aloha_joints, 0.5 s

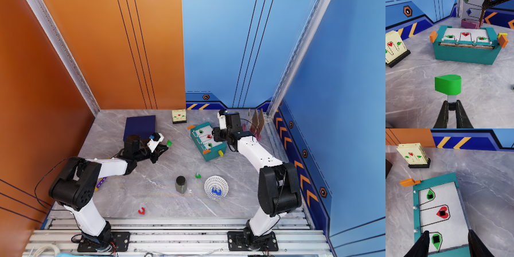R joints 12 96 70 -18 -7 4, 455 -189 164, 69 26 -68, 24 -96 -13, 47. L joints -17 101 45 30 35 16, 396 81 109, 53 -77 -36, -82 -56 -1, 9. Camera -134 -58 879, 65 0 -76, 0 -100 0
[-0.302, 1.764, 0.784, 0.530, 0.616, 0.282, 0.10, 0.210, 1.674, 1.228, -0.312, -0.124, 0.064, 0.51]

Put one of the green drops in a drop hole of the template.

[-0.360, 1.973, 0.922, 0.873, 0.681, 0.165, 0.00, 0.310, 1.804, 1.539, -0.683, -0.204, 0.093, 0.52]
